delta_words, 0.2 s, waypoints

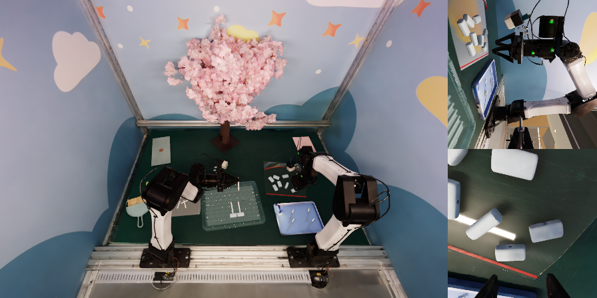R 385 833 435, 7 100 1, 91 -6 42, 48. L 59 747 420, 100 0 0, 0 -100 2, 4. Camera 883, 0 77 63, 100 0 0

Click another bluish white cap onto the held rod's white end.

R left 13 down 16 near 2 tipnear 1 tipleft 4 open 1 L right 0 close 3
